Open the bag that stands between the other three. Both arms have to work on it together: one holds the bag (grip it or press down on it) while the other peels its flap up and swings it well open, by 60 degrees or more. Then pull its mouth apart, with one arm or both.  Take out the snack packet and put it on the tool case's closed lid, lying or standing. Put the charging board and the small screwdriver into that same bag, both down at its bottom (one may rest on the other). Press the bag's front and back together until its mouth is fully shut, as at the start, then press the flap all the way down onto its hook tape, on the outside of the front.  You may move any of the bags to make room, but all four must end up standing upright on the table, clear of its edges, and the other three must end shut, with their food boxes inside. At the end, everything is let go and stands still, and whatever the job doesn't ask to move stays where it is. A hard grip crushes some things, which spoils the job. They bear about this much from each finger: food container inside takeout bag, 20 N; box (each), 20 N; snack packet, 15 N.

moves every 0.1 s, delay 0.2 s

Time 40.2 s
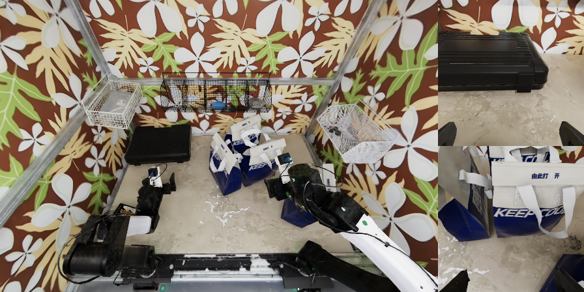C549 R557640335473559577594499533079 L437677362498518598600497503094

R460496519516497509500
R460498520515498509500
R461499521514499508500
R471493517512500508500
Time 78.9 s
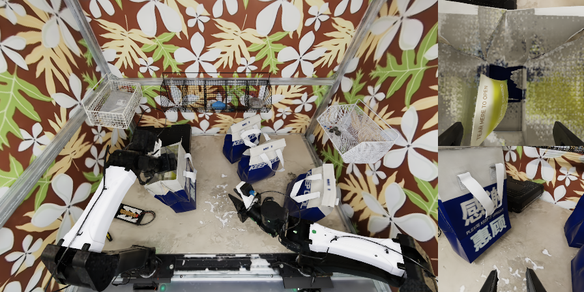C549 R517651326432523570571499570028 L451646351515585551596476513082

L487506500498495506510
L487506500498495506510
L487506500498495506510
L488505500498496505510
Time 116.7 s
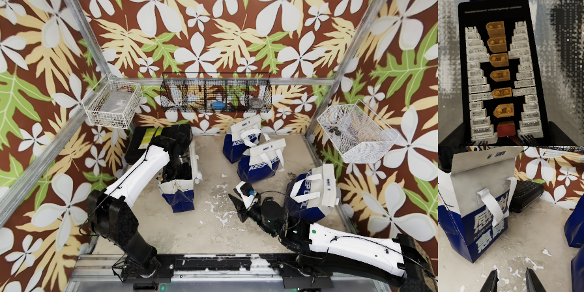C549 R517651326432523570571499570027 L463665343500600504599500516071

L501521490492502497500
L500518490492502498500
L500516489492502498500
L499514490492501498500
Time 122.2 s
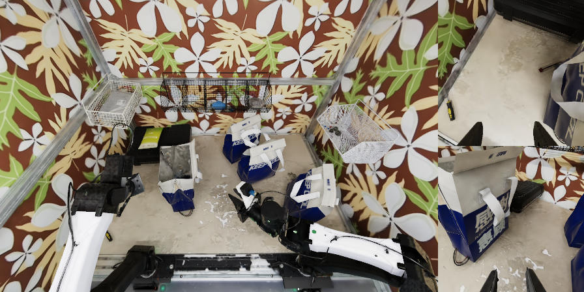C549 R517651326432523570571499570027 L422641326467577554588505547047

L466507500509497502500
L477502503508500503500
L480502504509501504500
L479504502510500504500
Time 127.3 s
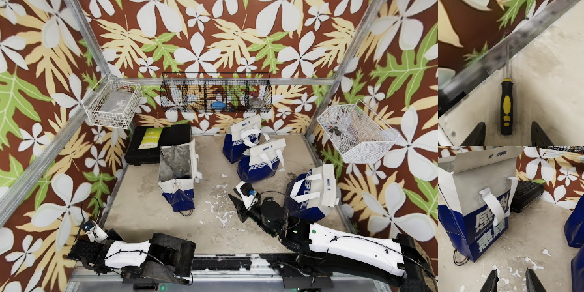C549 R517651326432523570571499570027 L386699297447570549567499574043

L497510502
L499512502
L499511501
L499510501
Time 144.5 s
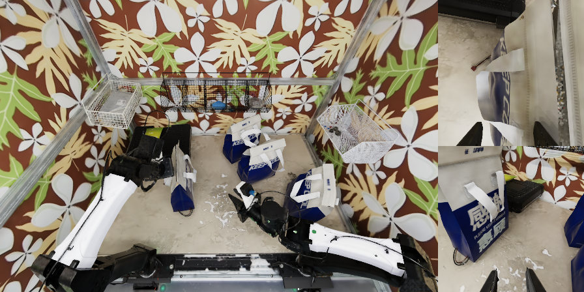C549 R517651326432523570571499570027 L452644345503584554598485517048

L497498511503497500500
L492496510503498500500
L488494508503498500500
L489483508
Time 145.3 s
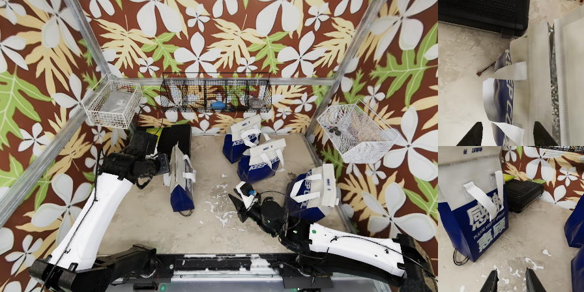C549 R517651326432523570571499570027 L449637346502581558597484519048

L517494501496499508500
L514502500496497508500
L508502502498495508500
L505501505499494507500
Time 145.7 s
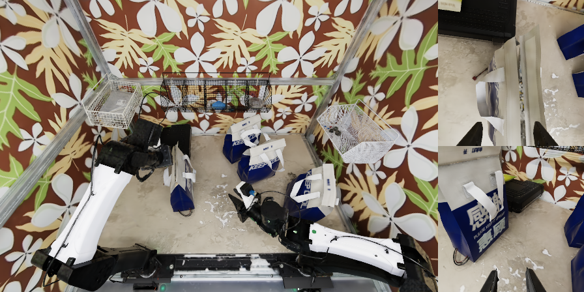C549 R517651326432523570571499570027 L455628346502581559598487514048

L504500505500495506500
L504500506500495505500
L505501506500496505500
L505500507500496505500
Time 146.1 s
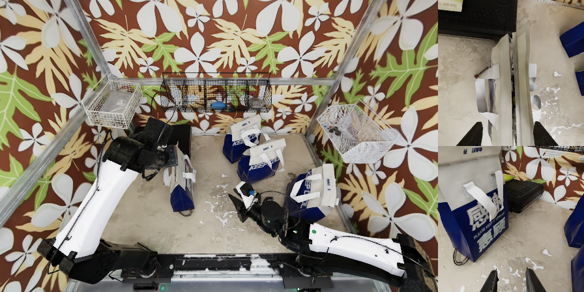C549 R517651326432523570571499570027 L458626346497581558599492515048

L505501507500496504500
L502503507500496504500
L500504506500496503500
L500505506500497503500
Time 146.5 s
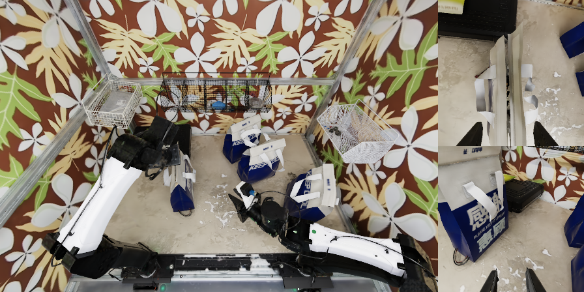C549 R517651326432523570571499570027 L460625346495581559599495516048

L500504507500497502500
L501504507500497502500
L501504507500497502500
L501504506
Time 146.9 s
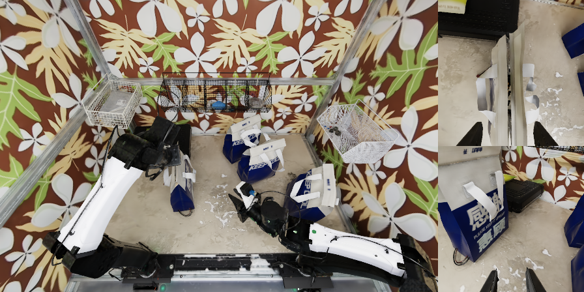C549 R517651326432523570571499570027 L459625346494581558598496517048

L500502504
L500500503
hold
hold
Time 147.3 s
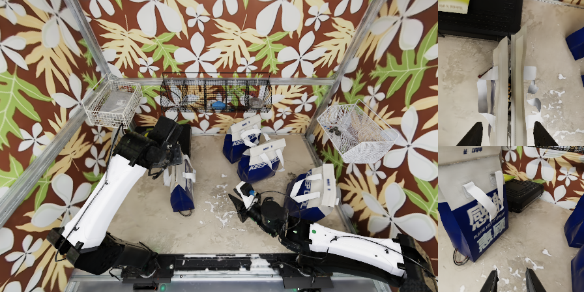C549 R517651326432523570571499570027 L460626347491581558598498519048

hold
hold
hold
hold
hold
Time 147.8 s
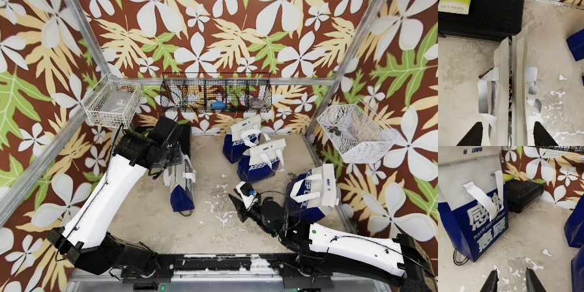C549 R517651326432523570571499570027 L459626347490581558598498520048

hold
hold
L506501502
L513502504
L525502510500500502500
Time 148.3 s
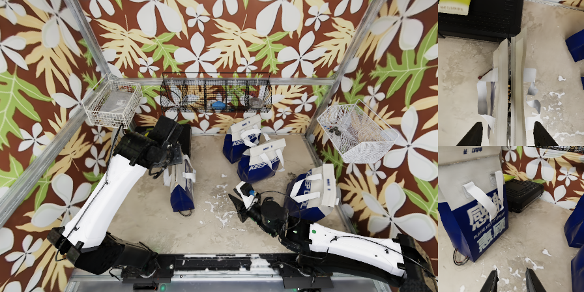C549 R517651326432523570571499570027 L460626347491581558598497519048

L533502514500499503500
L529503512500498503500
L526508510499497504500
L524511508498497505500
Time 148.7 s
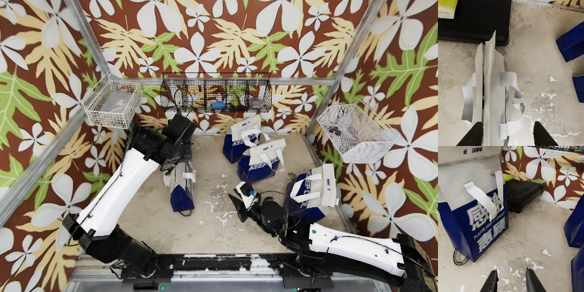C549 R517651326432523570571499570027 L470626352492580559599498516048

L516508506499497504500
L506520502498497503500
L494530498499497503500
L485525496
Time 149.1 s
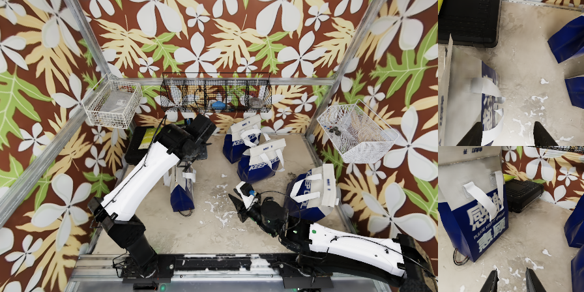C549 R517651326432523570571499570027 L480630355490581558599501516048

L478510496
L474488497505499497500
L470480496504499497500
L470483494
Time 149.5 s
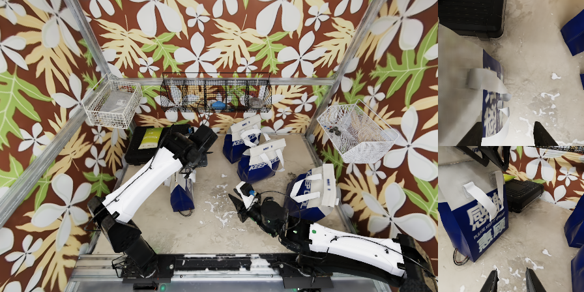C549 R517651326432523570571499570027 L477639354486582555598505518048

L472492492
L475502491498503501500
L477508490497503501500
L483512491498504500500
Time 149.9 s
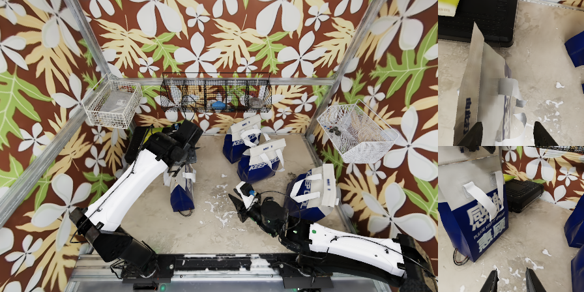C549 R517651326432523570571499570027 L468634354486580559598502522048

L488515493499503500500
L492516495499503499500
L495515496500503499500
L496515497500503499500
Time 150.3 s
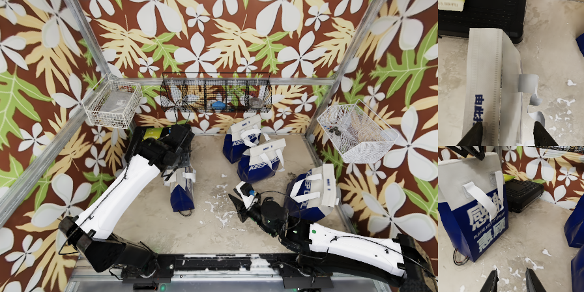C549 R517651326432523570571499570027 L462638352485580558598503521048

L497515496499503499500
L497512497499503499500
L497507498
L498502497
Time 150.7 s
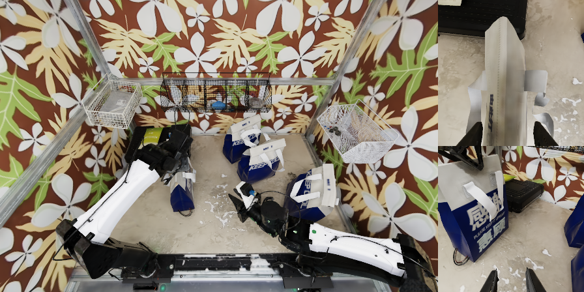C549 R517651326432523570571499570027 L461643352485581557598504520048

L498499496
L498499496500501498495
L498500495499501499495
L498500495499501499492
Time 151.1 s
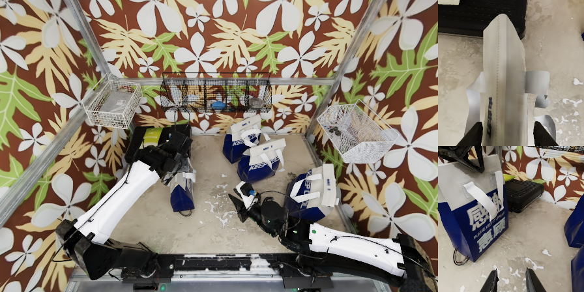C549 R517651326432523570571499570027 L461644352486580558598503520047

L498501496499502499492
L499502497499501499492
L500502498499501500492
L501502499499501500492
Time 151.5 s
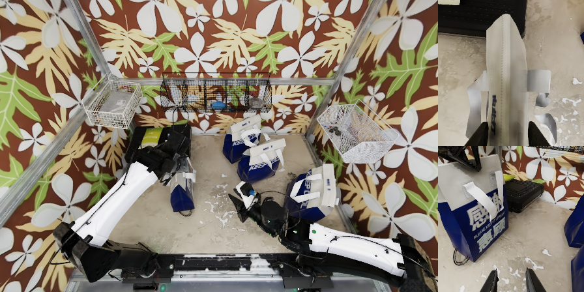C549 R517651326432523570571499570027 L460644351487580558598502519036

L502502500499501500492
L501502500499501500492
L501502499499500500495
L501501500499500500495
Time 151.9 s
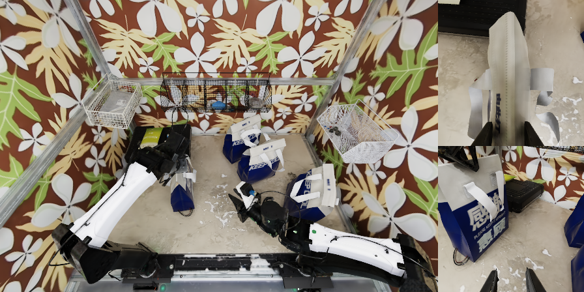C549 R517651326432523570571499570027 L460644351487580558598502519030

L501501500499500500506
hold
L501501500499500500523
L501501500499500500523
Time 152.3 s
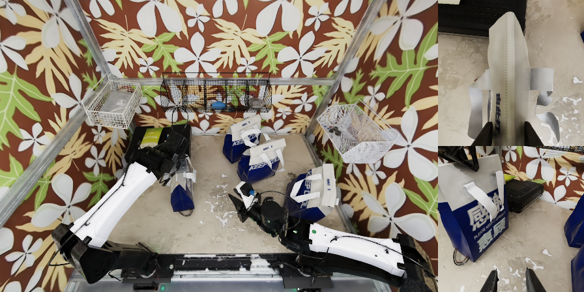C549 R517651326432523570571499570027 L460644351487580558598502519030

L500501500500500500514
hold
L498499500
L498499500
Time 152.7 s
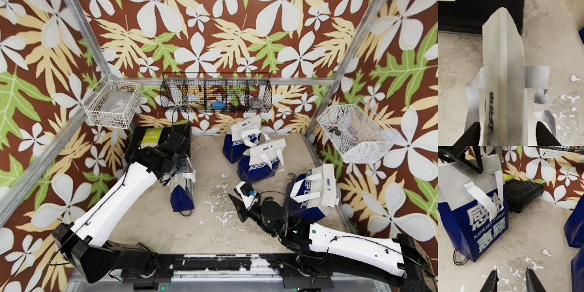C549 R517651326432523570571499570027 L461644351489581557598501518052

L498493499
L498487497
L498474494
L498463493
L487461488503502500500
L474466482504504499500
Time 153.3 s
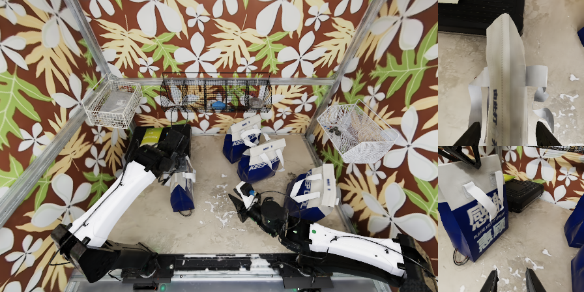C549 R517651326432523570571499570027 L461640350489581558598501518052

L463474477504507498500
L459474476506510496500
L466479477506513496500
L482489484504513497500
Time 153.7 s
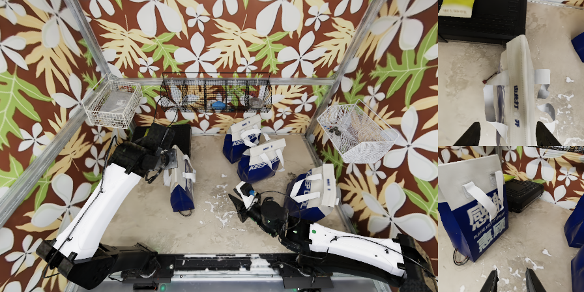C549 R517651326432523570571499570027 L452629347492578562599498516052

L491493490503513498500
L493495494503513497500
L491493494504511497500
L493490494505510497500
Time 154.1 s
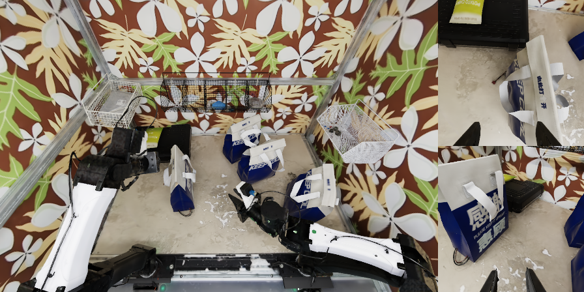C549 R517651326432523570571499570027 L442625341498576565599494510052

L498489495505510497500
L499491496505509498500
L499491496504508498500
L500491496505507498500
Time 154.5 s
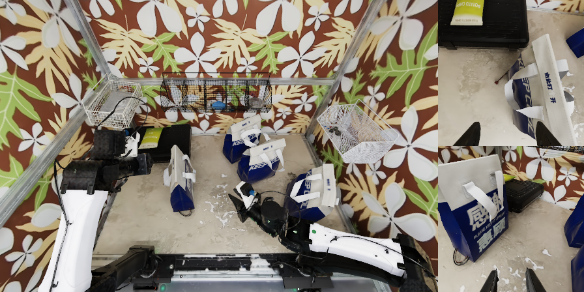C549 R517651326432523570571499570027 L437624339503574567600491505052

L499490495505506498500
L499490495505506498500
L501492496504505498500
L504493498503505499500
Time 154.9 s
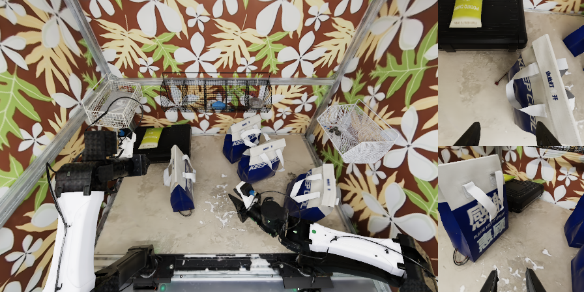C549 R517651326432523570571499570027 L435623338506573568599490502052

L505493498503504499500
L504493499503503499500
L504493499503503499500
L503493499503502499500
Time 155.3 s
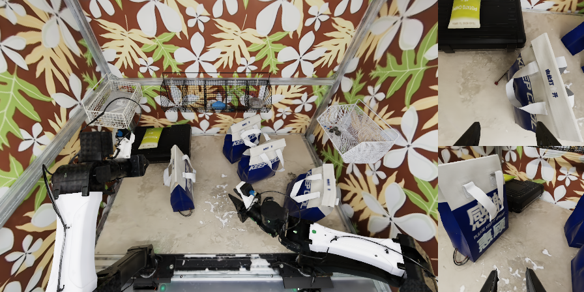C549 R517651326432523570571499570027 L435623338508573568599490499052

L502493500503502499500
L501493500503501499500
L501494500
L501496500
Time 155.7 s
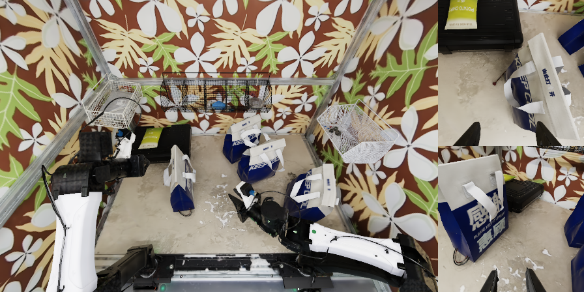C549 R517651326432523570571499570027 L435622338510572568599489497052

hold
hold
hold
hold
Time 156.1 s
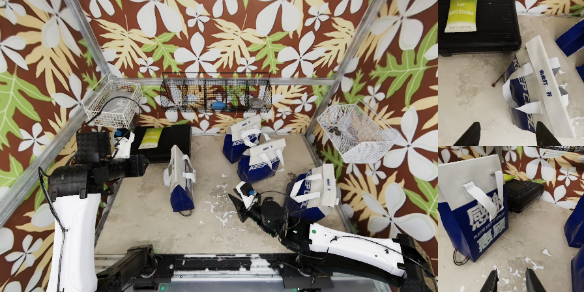C549 R517651326432523570571499570027 L436621337511571569599488497052

hold
hold
hold
hold
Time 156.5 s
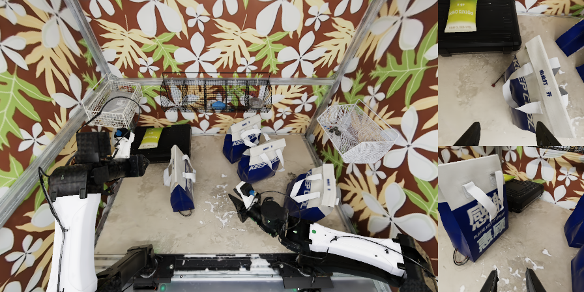C549 R517651326432523570571499570027 L436621337511571569599488497052

hold
hold
hold
hold
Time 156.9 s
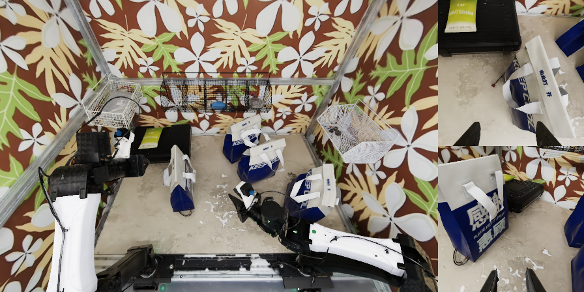C549 R517651326432523570571499570027 L436621337511571570599488497052

hold
hold
hold
hold
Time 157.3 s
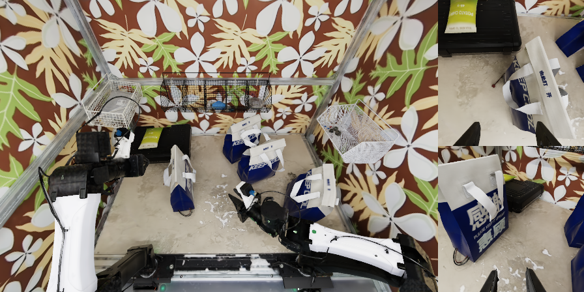C549 R517651326432523570571499570027 L436621338511571570599488497052

done
